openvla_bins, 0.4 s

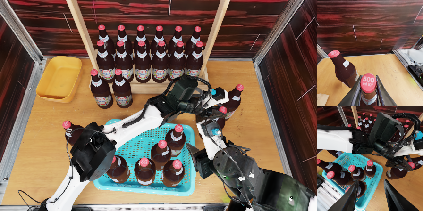R 111 104 588, -41 -38 83, 88 -40 26, 56. L 224 22 737, 95 20 23, -6 87 -48, 29. Camera 867, 3 -48 -88

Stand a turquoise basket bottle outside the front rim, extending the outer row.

129 127 127 129 128 128 153 129 122 117 134 136 125 0
